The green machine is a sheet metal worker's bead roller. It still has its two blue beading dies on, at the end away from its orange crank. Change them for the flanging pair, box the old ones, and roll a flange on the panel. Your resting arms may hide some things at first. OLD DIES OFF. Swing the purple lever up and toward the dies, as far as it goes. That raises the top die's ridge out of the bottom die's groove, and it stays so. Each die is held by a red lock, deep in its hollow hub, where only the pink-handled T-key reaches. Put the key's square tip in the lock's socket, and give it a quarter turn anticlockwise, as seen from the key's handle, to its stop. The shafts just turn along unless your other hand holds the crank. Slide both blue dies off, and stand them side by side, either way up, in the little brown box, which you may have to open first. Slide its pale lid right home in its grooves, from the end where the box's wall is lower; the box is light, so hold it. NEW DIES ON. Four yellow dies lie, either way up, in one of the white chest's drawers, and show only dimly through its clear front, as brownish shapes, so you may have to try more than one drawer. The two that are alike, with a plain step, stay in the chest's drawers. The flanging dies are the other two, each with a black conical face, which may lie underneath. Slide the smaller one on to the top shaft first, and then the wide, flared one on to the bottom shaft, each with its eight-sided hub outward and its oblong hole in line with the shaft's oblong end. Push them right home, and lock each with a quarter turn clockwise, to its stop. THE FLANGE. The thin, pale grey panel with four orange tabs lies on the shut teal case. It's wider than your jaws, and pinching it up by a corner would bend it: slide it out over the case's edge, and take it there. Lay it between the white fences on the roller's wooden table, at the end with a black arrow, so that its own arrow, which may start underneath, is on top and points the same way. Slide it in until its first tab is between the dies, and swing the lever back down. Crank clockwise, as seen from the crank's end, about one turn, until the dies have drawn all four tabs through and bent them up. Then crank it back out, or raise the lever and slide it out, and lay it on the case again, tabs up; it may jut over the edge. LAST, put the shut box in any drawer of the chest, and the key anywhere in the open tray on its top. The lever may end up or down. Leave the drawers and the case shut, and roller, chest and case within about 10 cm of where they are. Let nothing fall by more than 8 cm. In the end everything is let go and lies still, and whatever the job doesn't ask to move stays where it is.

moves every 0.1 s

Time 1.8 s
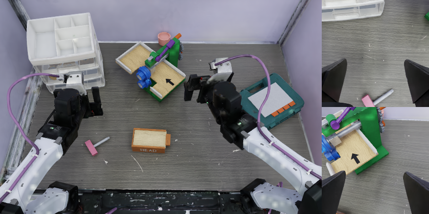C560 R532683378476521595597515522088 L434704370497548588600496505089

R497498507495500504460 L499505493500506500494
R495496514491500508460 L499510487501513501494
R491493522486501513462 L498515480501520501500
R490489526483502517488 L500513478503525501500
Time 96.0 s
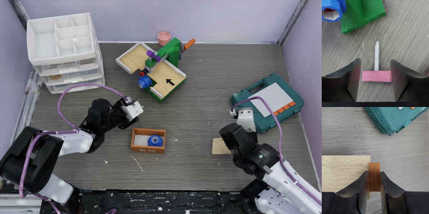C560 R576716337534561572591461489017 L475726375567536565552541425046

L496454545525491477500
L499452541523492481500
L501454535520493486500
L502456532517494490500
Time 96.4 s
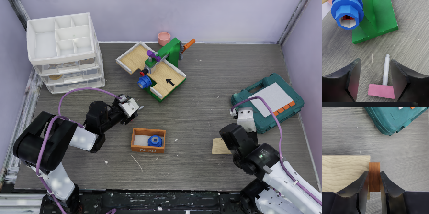C560 R576716337534561572591461489017 L476724381568520570559540430046

L502459531514494493500
L502463530512494495500
L502467527511494496500
L501472526509494496500
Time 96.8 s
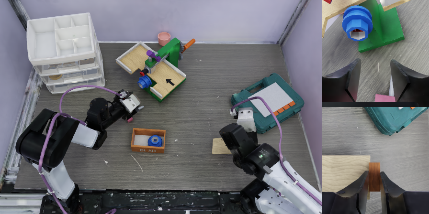C560 R576716337534561572591461489017 L477721385569515571561542432046

L501474525509494496500
L501473524509494497500
L499472522509494497500
L498471520509493497500
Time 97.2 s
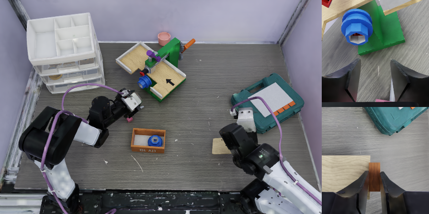C560 R576716337534561572591461489017 L479721386569515571560541432046

L496473520508493497500
L495474519508493497500
L495474519508493497500
L495474519508493497500
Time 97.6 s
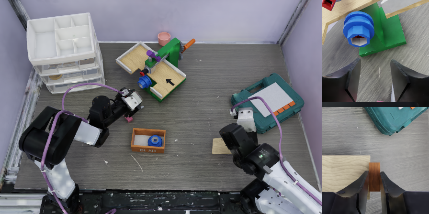C560 R576716337534561572591461489017 L479720387569514572561542433046

L495477517507494497500
L495483511506495498500
L496489506504497499500
L498494502
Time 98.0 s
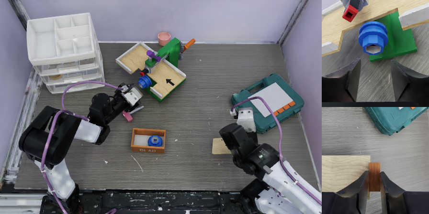C560 R576716337534561572591461489017 L478716391565509575565544438046

L499496501
L500497500
L501497499
L501497499
L501498499
L500498500
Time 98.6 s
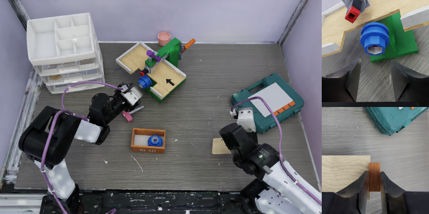C560 R576716337534561572591461489017 L478715391565508576565544439046

hold
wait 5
L505500504
L510499509
L512499513
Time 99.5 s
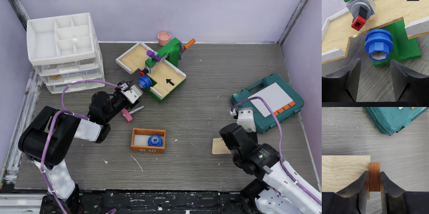C560 R576716337534561572591461489017 L479711393565504576566546440046

L512506513
L511517510495500502500
L510523509494500503500
L507522508494500503500
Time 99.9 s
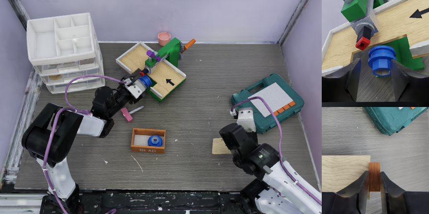C560 R576716337534561572591461489017 L483709396567502574565546440046

L503522503494499503500
L500521500494499503500
L500521500494498503500
L500521500494499503500
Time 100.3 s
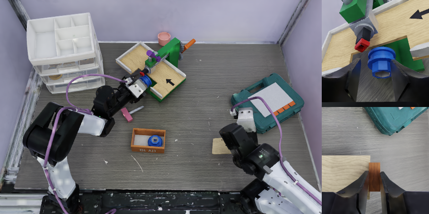C560 R576716337534561572591461489017 L483709397567503574565546440046

L500521500494499503500
L499519500495499502475
L499515501496499502475
L497511502497498501482
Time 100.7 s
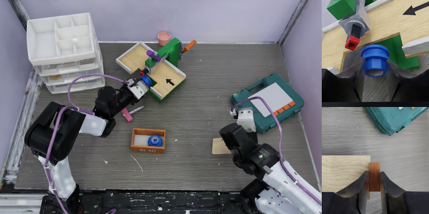C560 R576716337534561572591461489017 L485712396568505573563545437032

L495509503498497501490
L495509504498497501490
L495509504498497501490
L495509504498497501490
L495509504498497501490
L490509498498497501490
L485509493498497501490
L481510488498497501490
L479510484498497501490
L479510484497497502490
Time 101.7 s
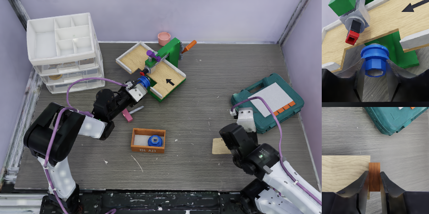C560 R576716337534561572591461489017 L483712394568504573564546439032

L480510486496498502490
L481510487496498501490
L482510488496498501490
L482510488496498501490
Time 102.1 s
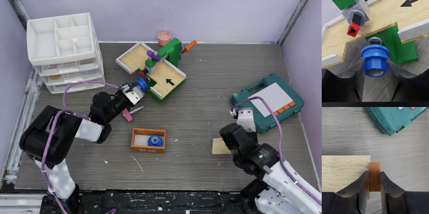C560 R576716337534561572591461489017 L481712391568504574564547439032

L482510488496498501490
L482509488496499501490
L486499491
L491490494
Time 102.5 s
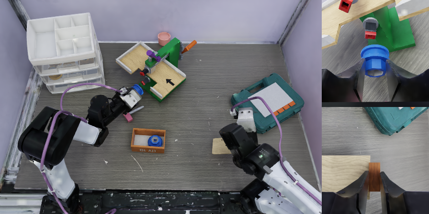C560 R576716337534561572591461489017 L477718389565511575564544437032

L495486495504500498490
L496487495504501498490
L496488495503501498490
L497488497503501498490
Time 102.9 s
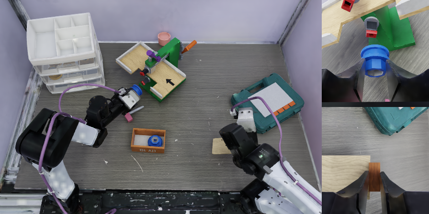C560 R576716337534561572591461489017 L476717388565511575564545438032

L498489499503501498490
L500494499
hold
hold
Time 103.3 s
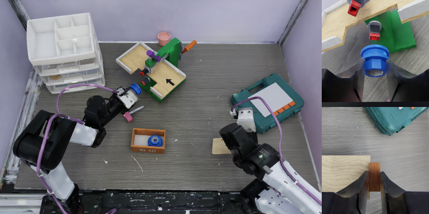C560 R576716337534561572591461489017 L475715388566509575564545438032

hold
hold
hold
hold
